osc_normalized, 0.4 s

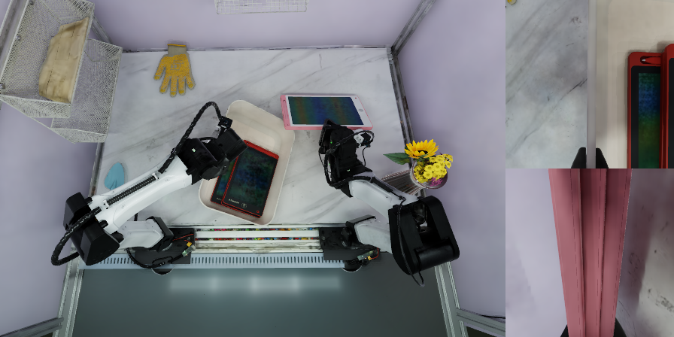R 357 -235 108, 90 0 -43, -43 3 -90, 16. L 242 132 158, 50 12 -86, -27 -92 -29, 4. Camera -45 4 911, 30 1 -95, -1 -100 -1

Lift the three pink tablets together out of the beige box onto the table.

[-0.130, -0.140, -0.167, 0.002, -0.003, -0.054, 1.00, 0.032, 0.100, -0.138, -0.188, 0.044, -0.009, 1.00]
